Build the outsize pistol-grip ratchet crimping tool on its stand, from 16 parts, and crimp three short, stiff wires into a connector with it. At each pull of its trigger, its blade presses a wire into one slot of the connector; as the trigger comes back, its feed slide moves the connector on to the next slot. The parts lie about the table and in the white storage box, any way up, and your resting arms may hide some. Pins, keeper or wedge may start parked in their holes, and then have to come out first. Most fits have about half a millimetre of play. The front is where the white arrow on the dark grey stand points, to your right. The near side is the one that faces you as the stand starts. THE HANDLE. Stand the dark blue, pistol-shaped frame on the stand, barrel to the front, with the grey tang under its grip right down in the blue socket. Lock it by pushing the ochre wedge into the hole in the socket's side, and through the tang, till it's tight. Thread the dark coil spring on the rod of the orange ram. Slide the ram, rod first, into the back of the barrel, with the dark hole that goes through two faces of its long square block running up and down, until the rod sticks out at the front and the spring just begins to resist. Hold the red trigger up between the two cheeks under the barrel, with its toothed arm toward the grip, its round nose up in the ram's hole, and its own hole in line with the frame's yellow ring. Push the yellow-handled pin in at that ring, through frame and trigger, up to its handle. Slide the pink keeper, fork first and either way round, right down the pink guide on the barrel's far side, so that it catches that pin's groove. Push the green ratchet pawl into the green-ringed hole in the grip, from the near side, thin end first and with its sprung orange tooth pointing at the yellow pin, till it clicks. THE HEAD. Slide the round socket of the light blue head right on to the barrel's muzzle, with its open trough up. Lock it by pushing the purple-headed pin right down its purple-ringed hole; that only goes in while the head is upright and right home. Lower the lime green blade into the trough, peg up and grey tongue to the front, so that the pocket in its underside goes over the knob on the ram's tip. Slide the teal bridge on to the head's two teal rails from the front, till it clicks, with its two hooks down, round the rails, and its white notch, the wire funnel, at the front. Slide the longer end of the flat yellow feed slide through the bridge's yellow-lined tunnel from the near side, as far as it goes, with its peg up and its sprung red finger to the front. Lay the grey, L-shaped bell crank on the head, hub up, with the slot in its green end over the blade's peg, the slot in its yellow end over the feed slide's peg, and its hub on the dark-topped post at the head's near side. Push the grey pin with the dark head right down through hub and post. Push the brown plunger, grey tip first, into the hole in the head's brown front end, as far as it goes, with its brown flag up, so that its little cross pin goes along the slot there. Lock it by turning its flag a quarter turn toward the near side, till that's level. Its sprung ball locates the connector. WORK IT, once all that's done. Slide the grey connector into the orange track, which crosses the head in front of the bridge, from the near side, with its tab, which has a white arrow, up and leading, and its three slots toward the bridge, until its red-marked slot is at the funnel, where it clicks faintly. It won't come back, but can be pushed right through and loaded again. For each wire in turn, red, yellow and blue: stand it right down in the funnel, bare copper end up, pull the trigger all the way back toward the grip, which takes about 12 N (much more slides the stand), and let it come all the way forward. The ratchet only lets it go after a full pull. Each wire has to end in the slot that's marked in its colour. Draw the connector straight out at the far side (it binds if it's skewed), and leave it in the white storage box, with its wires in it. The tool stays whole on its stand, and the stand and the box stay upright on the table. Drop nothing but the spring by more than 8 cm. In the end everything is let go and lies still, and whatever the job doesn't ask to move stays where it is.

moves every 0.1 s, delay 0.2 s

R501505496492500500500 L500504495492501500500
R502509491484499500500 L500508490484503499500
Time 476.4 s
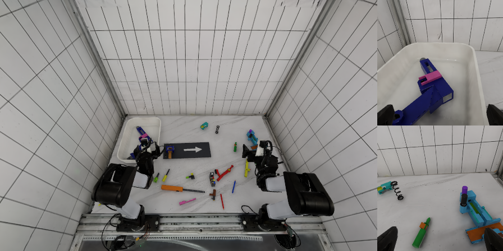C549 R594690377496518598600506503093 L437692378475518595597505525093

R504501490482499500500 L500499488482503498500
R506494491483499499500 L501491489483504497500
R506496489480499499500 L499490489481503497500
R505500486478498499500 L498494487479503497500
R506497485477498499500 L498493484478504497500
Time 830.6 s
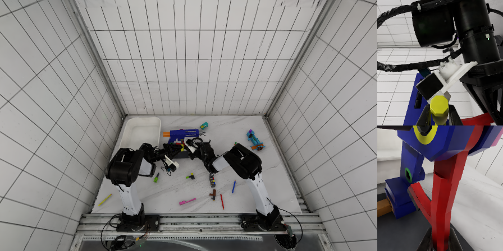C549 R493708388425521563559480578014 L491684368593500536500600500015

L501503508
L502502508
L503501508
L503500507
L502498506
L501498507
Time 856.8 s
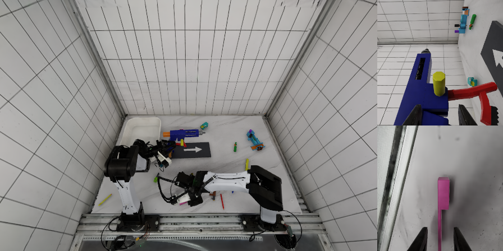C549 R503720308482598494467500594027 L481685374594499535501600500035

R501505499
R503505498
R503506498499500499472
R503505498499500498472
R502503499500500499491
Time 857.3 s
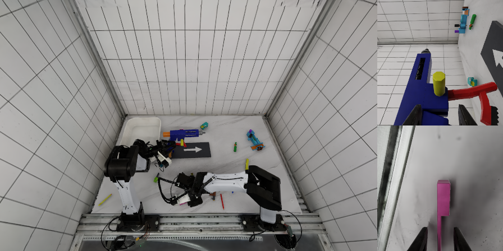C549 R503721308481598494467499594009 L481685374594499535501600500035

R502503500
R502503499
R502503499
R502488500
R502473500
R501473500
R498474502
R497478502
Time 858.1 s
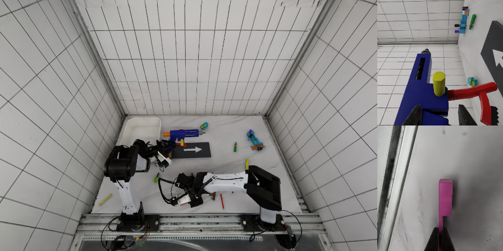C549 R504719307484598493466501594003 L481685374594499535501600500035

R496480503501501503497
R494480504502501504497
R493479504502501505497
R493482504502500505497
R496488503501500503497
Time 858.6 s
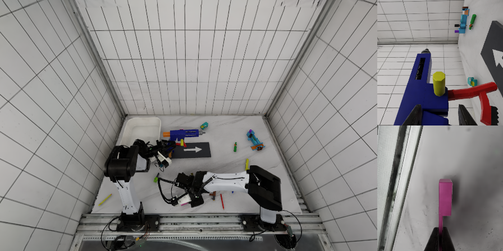C549 R504717307484598493466501594003 L481685374594499535501600500035

R499496502
R501502501
R501503501
R500503501
R500503501
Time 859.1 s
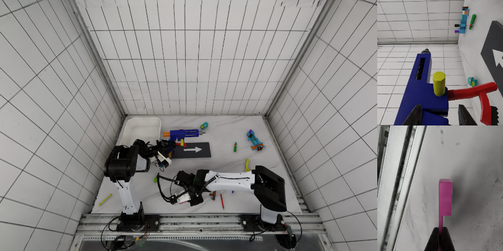C549 R503713307481598494466499594003 L481685374594499535501600500035

R500502500
R500502500
R500502500
R500502500
R500502500
R500502500
R502489507498505505497 L500497500493497498500
R504476513495509510497 L499494499487495496500
R505471514495510512497 L499493499485494496500
R506462516495512514497 L500487499484493495500
R506460514494512515497 L501486498482492494500
R506463512494511515497 L501488497481493494500
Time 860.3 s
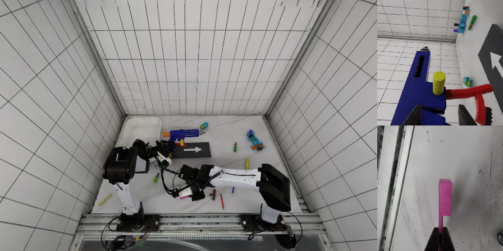C549 R504705313470595493476500597003 L480683373591501541504599488035

R509463515493512515497 L502487496480493494500
R508462514493512515497 L503487496479492494500
R506465513494511514497 L504489494480493494500
R506463513494511515497 L504490494479493493500
R506461514494512516497 L503492494477492493500
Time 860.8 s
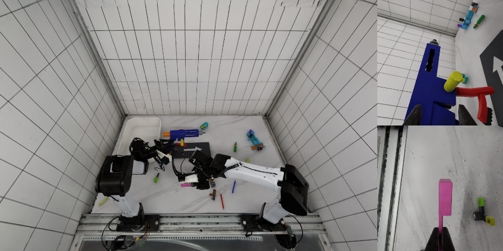C549 R507691321453588494491502600003 L480677371587504549513594469035

R505462513494511515497 L503492494478493494500
R504459515494512516497 L503490493479492494500
R503456516495512517497 L503491493478492493500
R502456517496511517497 L504493493479493494500
R501451518497511518497 L504492492478492493500
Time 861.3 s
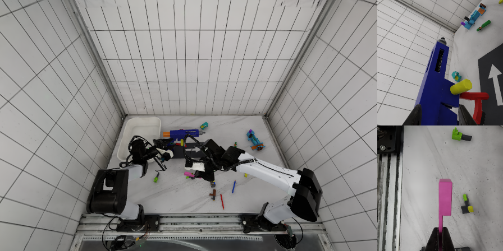C549 R510681328442581496505508600003 L480673370583509555522586453035

R500448519497511519497 L504491493477492493500
R500451518497511518497 L504489494480492494500
R501450519497511519497 L503485495480492494500
R502448519497512520497 L503482495480491493500
R502450518498511519497 L504481495482492493500
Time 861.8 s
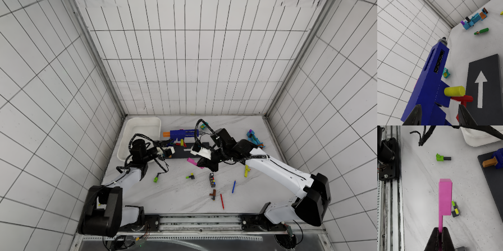C549 R512666337428569504521516596003 L481671366578519560533568435035

R503448520500511519497 L504480494482491493500
R504446521501511518497 L504480493480491493500
R504451519502510516497 L504480494483492494500
R502462512502506513497 L504477493481491493500
R499473504502503509497 L505477491479489492500
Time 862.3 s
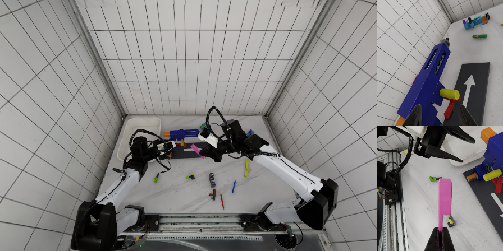C549 R515654345420558513532523592003 L482665364574526562544552426035

R498480500502501507497 L506474489476488491500
R498482500503500506497 L505472488475487490500
R499482500504500506497 L504474488474487490500
R499482501504500506497 L504477487474487491500
R499484501504500505497 L505479486474487491500
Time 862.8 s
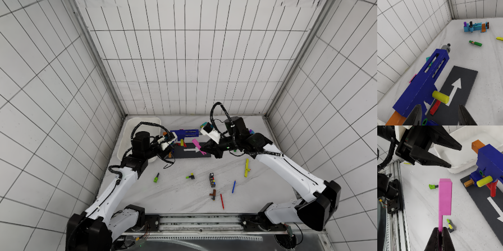C549 R515651346418555514533526591003 L484658362568537563557526422035

R500489501503500503497 L505478486475487491500
R500495501 L506479487474487491500
L506482487474488491500
L507483487474488491500
L507483486474488491500
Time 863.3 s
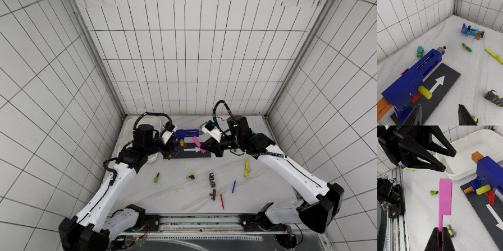C549 R514647346415551516532524592003 L487649358564549559569496428035

L508482486474488492500
L508481486475488492500
L508482485475488492500
L508483485475488492500
L509482484474488492500
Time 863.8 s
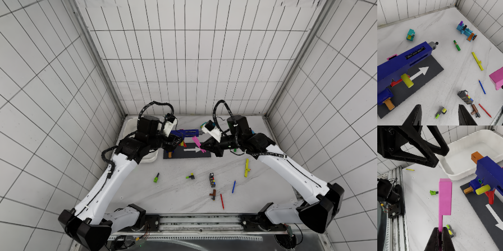C549 R514647346415551516532524592003 L490643354562561549577466446035

L509482484474488491500
L510482483474488491500
L510483482474488491500
L513482485477490491500
L513482487481492491500
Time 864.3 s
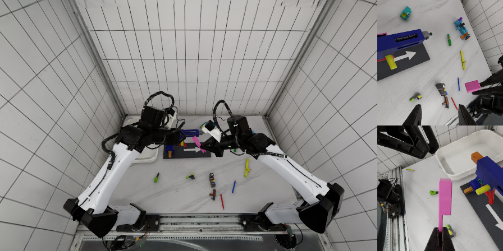C549 R514647346415551516532524592003 L493637351561568541579448469035

L512484489485494492500
L509487490489496494500
L510491491492498495500
L512494492494500496500
L514496493495501496500
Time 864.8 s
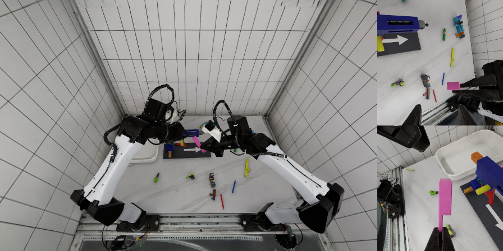C549 R514647346415551516532524592003 L496633349561571534578438489035

L515495495496501496500
L514494496496501496500
L513492496498501496500
L510491496499501496500
L508490495500502497500
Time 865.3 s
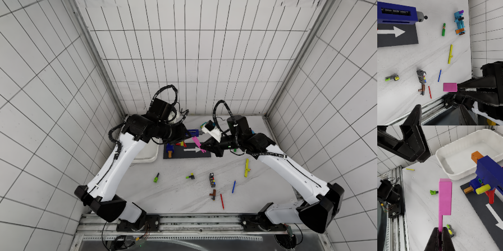C549 R515647346416551516532524592003 L499635349562572530577437494035

L506490496501502497500
L506490496501502497500
L506492495501502497500
L506491495501502497500
L505492496501502498500
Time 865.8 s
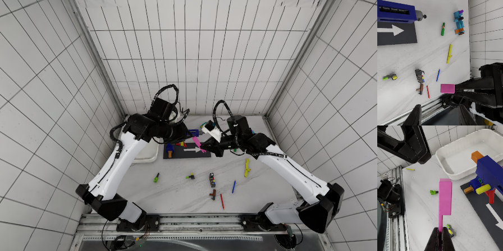C549 R515647346416551516532524592003 L500634349562572530577436495035

L503493498
L501497499
hold
L500502500
L500502500
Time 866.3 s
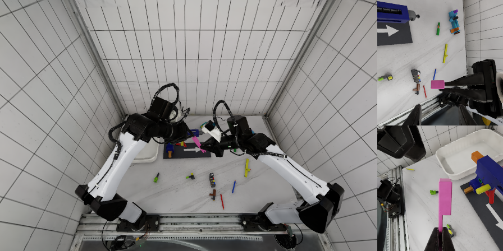C549 R515647346416551516532524592003 L501632348564570530575434492035

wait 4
L505505504501500499500
L509509506502499498500
L512512509502499498500
L510508509503498498500
L507501508505498497500
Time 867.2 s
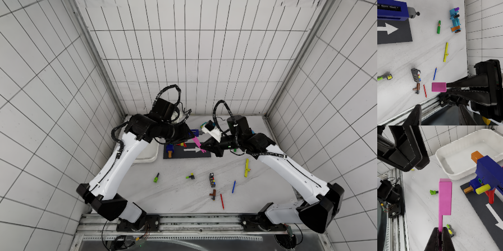C549 R515647346416551516532524592003 L504636348564572527575435493035

L505502507504498498500
L504504506503498499500
L503502505503498499500
L503503505503498500500
L503505505503498500500
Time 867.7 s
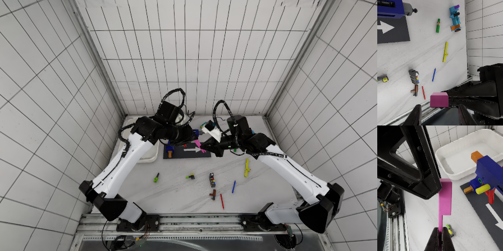C549 R515647346416551516532524592003 L507639349565571527575434493035

L501503505503498500500
L499502505502498500500
L498499505503498500500
L498499504503498500500
L498499504503498500500
